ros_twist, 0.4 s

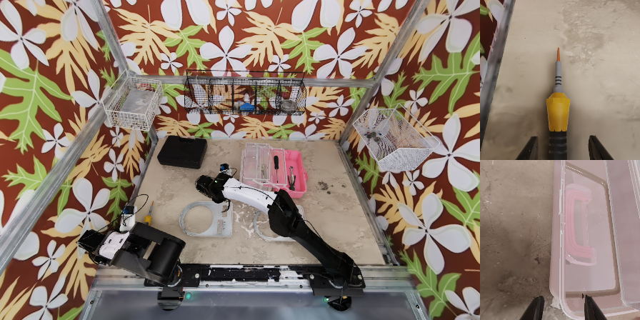R 363 70 77, 65 -37 -66, -4 -89 46, 31. L 173 464 71, 75 -1 -66, 0 -100 1, 43. Camera -127 65 865, 63 -1 -77, 0 -100 1

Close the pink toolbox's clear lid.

right_twist: {linear: {x: 0.044, y: -0.011, z: -0.052}, angular: {x: 0.00, y: -0.08, z: 0.03}}
right_gripper: {position: 0.024}
left_twist: {linear: {x: 0.000, y: 0.000, z: 0.000}, angular: {x: 0.00, y: 0.00, z: 0.00}}
left_gripper: {position: 0.044}
